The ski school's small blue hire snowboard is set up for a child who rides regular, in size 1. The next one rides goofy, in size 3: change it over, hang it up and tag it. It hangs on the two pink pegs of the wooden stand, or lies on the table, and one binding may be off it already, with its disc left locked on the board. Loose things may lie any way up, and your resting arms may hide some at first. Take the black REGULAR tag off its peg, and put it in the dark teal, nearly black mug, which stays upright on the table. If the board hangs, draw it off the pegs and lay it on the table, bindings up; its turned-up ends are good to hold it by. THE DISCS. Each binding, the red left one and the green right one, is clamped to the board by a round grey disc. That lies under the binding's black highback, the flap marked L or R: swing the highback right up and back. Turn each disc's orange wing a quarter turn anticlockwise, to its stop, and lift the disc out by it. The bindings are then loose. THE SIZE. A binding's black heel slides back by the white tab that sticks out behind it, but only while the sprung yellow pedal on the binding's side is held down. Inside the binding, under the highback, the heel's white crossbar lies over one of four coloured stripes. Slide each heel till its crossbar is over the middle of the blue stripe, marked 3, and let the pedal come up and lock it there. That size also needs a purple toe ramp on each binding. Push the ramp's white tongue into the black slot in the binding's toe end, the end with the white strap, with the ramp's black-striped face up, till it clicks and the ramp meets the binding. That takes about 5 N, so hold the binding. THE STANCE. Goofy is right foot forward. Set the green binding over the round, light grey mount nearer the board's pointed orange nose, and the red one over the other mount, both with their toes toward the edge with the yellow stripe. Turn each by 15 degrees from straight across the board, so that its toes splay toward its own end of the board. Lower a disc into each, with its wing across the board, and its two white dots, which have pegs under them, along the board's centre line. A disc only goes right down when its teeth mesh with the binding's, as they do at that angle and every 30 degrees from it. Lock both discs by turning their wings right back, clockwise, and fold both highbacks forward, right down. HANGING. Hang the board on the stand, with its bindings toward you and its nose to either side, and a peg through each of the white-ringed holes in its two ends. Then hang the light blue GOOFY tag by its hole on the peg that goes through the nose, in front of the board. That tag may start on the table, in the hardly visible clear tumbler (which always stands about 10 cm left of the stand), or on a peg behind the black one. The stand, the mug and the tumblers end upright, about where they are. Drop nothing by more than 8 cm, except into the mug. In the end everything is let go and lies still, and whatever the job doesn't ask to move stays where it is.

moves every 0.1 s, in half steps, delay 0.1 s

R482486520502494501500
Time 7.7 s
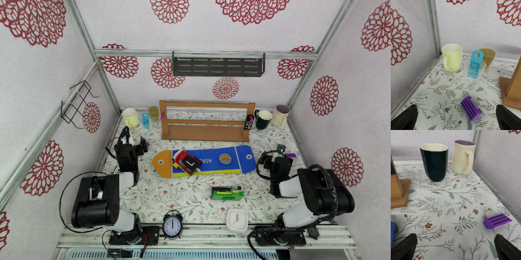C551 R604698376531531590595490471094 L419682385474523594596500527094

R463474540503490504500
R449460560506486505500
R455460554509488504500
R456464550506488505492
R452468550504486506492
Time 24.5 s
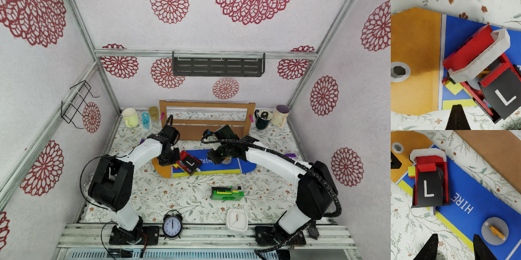C551 R518685364461584537571501571042 L473703363516597520597480516000

R465570466492494489500
R473564469492494489500
R478554476494496490500
R482542482497498492500
R483542481497498492500
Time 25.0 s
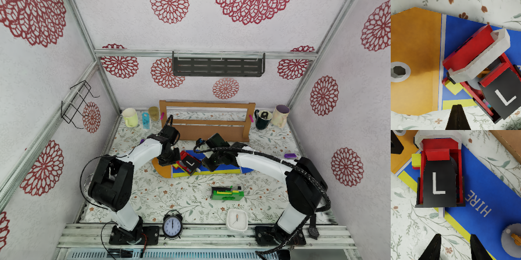C551 R512695359463587532567501574036 L473703363516597520597480516000

R485540480495498491500
R491536482494498493500
R493530486494498493500
R495528487494498493500
R496528485494498493500
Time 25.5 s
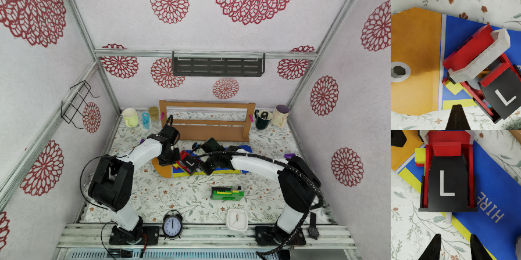C551 R508700357463588530565501576036 L473703363516597520597480516000

R495528482495498491500
R495526482495498491500
R499524484494500493500
R503520488496500494500
R506514492496502494500
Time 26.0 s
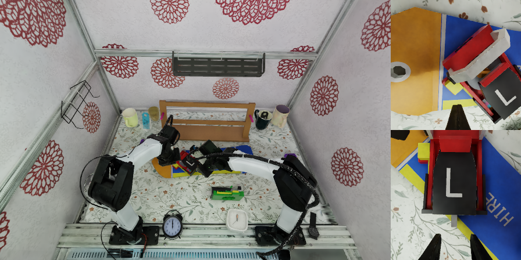C551 R507703356464589529564501577036 L473703363516597520597480516000

R506514492496502494500
R506514492496502494500
R506512492496502494500
R506512492496500494500
R506510492498500495500
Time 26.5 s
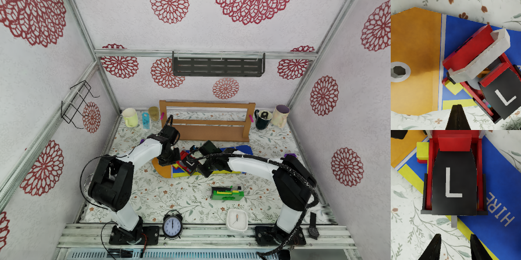C551 R507704356464589529564501577036 L473703363516597520597480516000

R505506494
R504504495
R504504495
R504502497
hold
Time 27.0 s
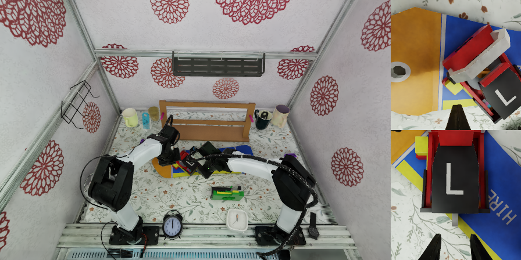C551 R507705355466590528564500577036 L473703363516597520597480516000

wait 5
R494514504 L498516504497502501500
R488528507 L497530507497504501500
R484538510 L497538507
R485538513 L496546503
R482526516 L497548496495504502500
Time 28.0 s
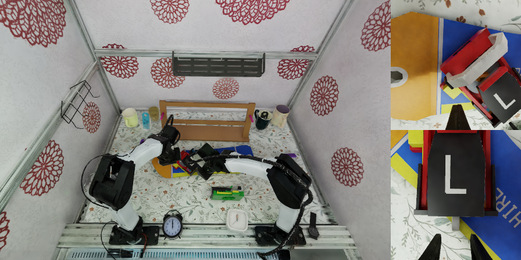C551 R507710355468591526564500577036 L474704365517596521597480515000

R477516520505502504500 L496548494493502501500
R477508520504502506500 L496546494493502501500
R479500517504502506500 L498546495493502501500
R481490517506500507500 L496544489493502501500
R481484517506500507500 L495542487493502501500
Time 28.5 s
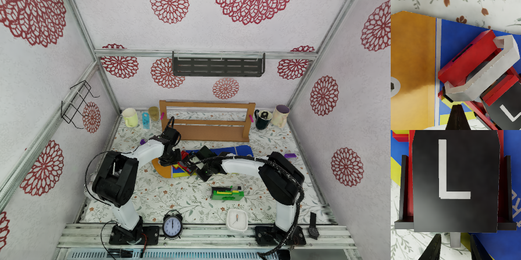C551 R507715355470592525565500576036 L474708366517596522597479514000

R481484517506500507500 L494542484492502503500
R482484516506500507500 L492540483492502503500
R482484516506500507500 L492536485492502503500
R484486515506500507500 L492532485492500503500
R489490510505500504464 L493528486492502503500
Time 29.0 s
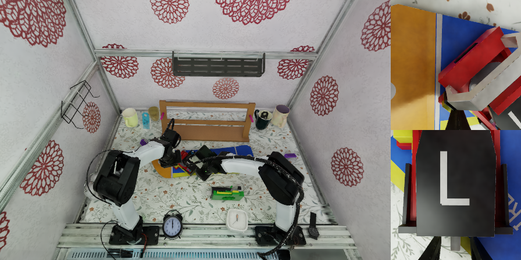C551 R505714356468591527565500576036 L474711366517596522597479514000

R495496506502500501464 L493528486492502503500
R499498502500500500485 L492528485492500503500
R499498502500500500491 L492528485492500503500
R500498500500500500491 L492524485492502503500
R500500500500500500491 L494516490495502502500
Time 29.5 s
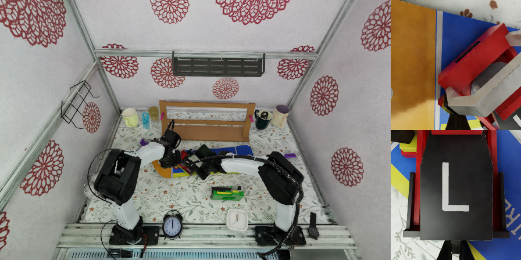C551 R504714357467590528565500576009 L474712366517596522597479514000

R505498498 L496514489
R510498494 L496512489
R513498491 L496508489
R518498486 L496506489
R521498483 L496506489
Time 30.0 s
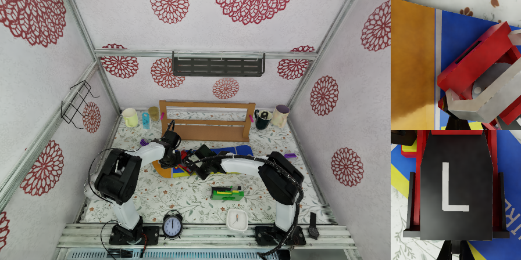C551 R504714357467590528565500576009 L474713366517596521597480513000

R525498481 L496506489
R521498483 L495506491
R518498486 L495506491
R514496489 L495506491
R514496489 L495506491
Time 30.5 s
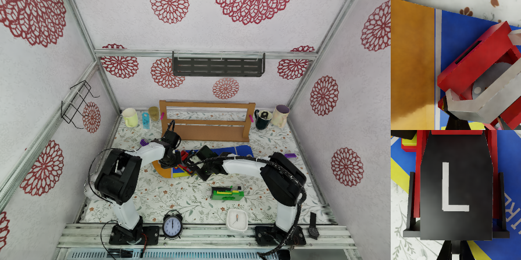C551 R506714356467590528565500576009 L474713365517596521597480513000

R511498492 L495506491
R506498496 L495506491
R503496499 L495506491
L495506491
L497506492
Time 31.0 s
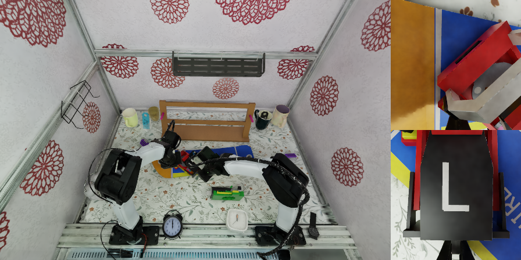C551 R507714355467590528564500576009 L474713365517596521597480513000

L497504492
L497504492
L497504492
L497504492
L497484492
L497464492
L497440492
L499416497
R502500496 L514388518503490495521
R505500494 L528366540505482489521
R509500491 L543376558505470485523
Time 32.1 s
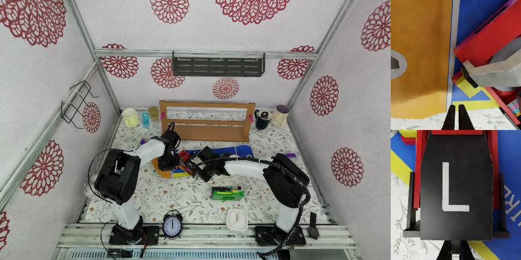C551 R508713354467590527564500576009 L471709358512599506598487517013

R511500492 L549408556499462484509
R504500495 L548450543487456485513
L549466537482452487509
L554460541484450488511
L557452547487448490507
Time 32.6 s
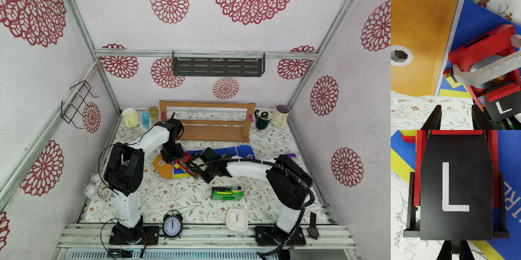C551 R509713353468591527565500576009 L476701363513599494591490540038

R496502505502500501523 L559452548489448490510
R493502506502500501523 L559456544487450494507
R493502506502500501519 L557460538485450495508
R493502506 L557460538485450495500
R504474497 L545460530494462495500
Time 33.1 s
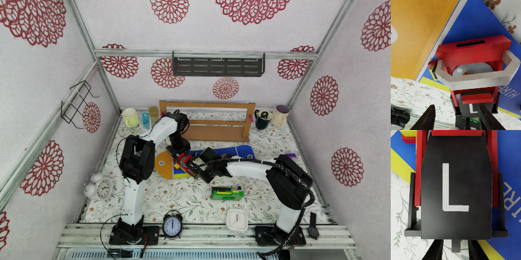C551 R509713353467591527565500576031 L483700368516597480575502566053

R514448489 L533460524503476495500
R518440484 L525460521510486494500
R525458494493514501500 L526460525517492492500
R532490506485530499500 L527462533520494492500
R535510514477542498500 L526464534520496490500
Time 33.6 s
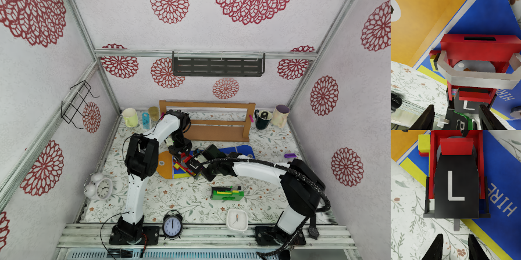C551 R511704351465589529566502575031 L485700367516595473566510574054

R536510522476548500500 L523466531520498492500
R535506525478552500500 L517476524517500492500
R535510525478552500500 L509482518513500495500
R536516522476554500500 L505482513511500496500
R537518524476554500500 L502484510508500497500
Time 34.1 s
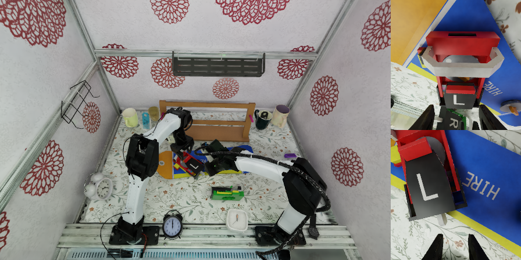C551 R517702355470591529585511552031 L488698370519596479566504575054

R538520522475554497500 L500488504
R538522522475554497500 L499494502
R538520522477556498500
R541520522477556498500
R541520522477556498500
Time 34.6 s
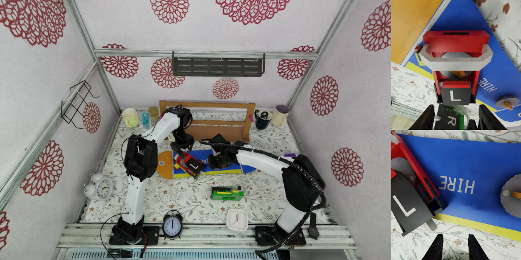C551 R522701360476593527596519521031 L488695371521596482565500576054

R540520523477556498500
R540520523478556496500
R539520521478554496500
R540520519478554496500
R542522518478556496500
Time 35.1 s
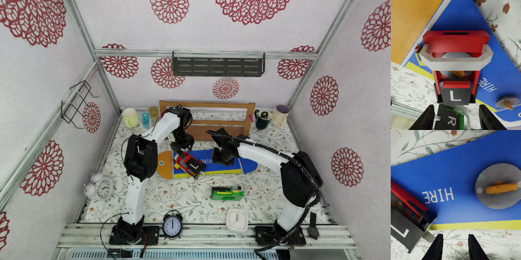C551 R528700365482595524596522486031 L488695371521596482565500576054

R542522518478556496500
R542522518478556496500
R542522518478556494500
R542520518478556494500
R543522516477556493500
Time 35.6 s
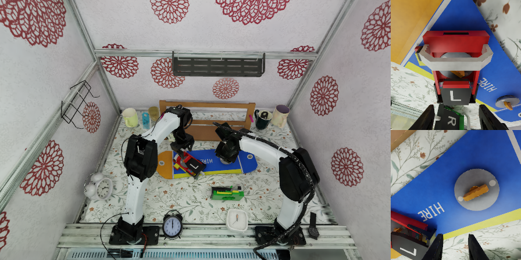C551 R534700370487597521585522453031 L488695371521596482565500576054

R543522516477556493500
R544522514477556493500
R545522512477556493500
R546522511478556494500
R546522511477556492500
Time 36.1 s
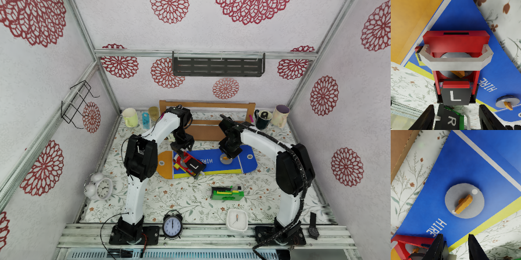C551 R540699375491598517564519426031 L488695371521596482565500576054

R544524510477556492500
R543524512477556492500
R547524509477556492500
R549524508477558492500
R539524501480542491500
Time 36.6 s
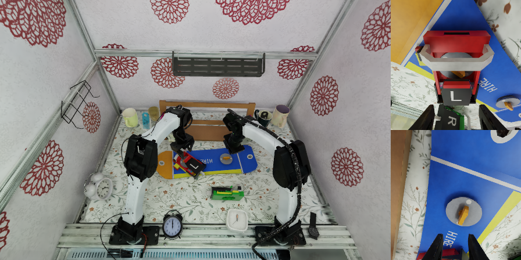C551 R545698379494599512535514407031 L488695371521596482565500576054

R534524498480538491500
R532526498480534491500
R533526500480534491500
R530526497482526491500
R529526494482524491500
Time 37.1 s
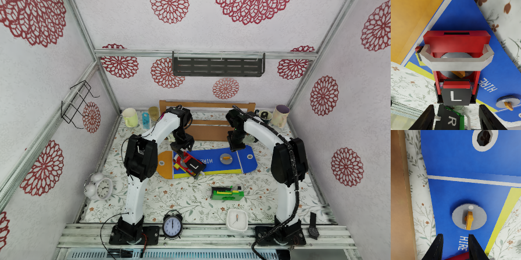C551 R549698383496599510514510401031 L488695371521596482565500576054

R528526493482524491500
R529526496482528491500
R530526497480528491500
R528526493482522491500
R523528489483514490500
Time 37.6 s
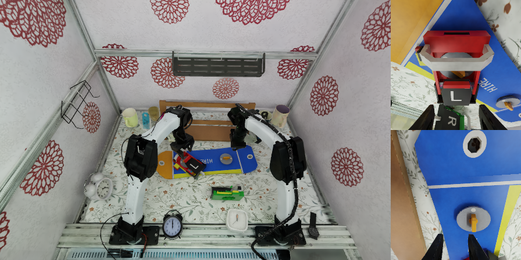C551 R551697384497600507499507400031 L488695371521596482565500576054

R518528484485508490500
R516528485485504490500
R515528487486502491500
R515528487486500491500
R514524489488500492500
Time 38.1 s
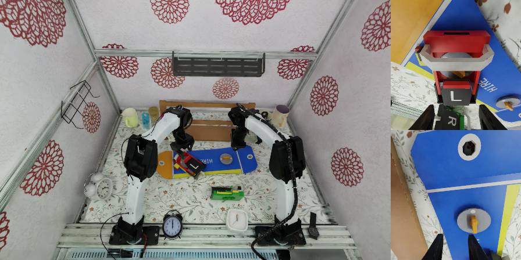C551 R552699384499600505495504400031 L488695371521596482565500576054

R511514492492500494500
R508502497
R504498500
hold
hold
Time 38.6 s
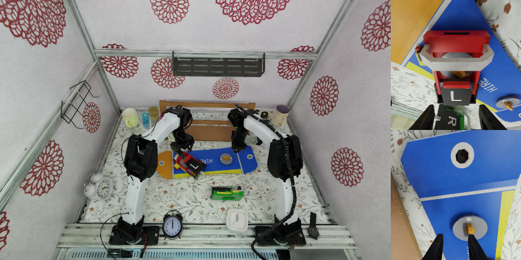C551 R554701383502600500494500400031 L488695371521596482565500576054

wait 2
L504530495500498500500
L509558491501496498500
L512554494
L517536510509496495500
L519528520512498494500
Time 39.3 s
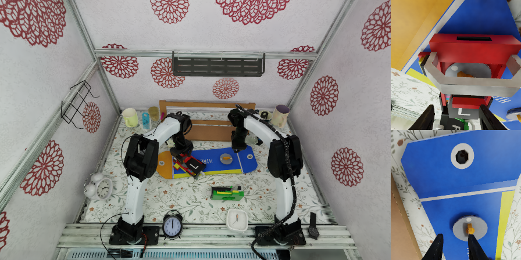C551 R554701383502600500494500400031 L487703368519596478565505576054

L516526517509498495500
L517526515508498497500
L517526515505498498500
L517524515
L516524514
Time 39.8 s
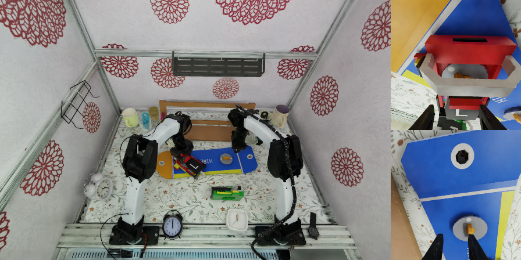C551 R554701383502600500494500400031 L487703369521596481564502577054

L514524509
L507518503500500500466
L501506503500500500466
L499498502500500500481
L499498502500500500481
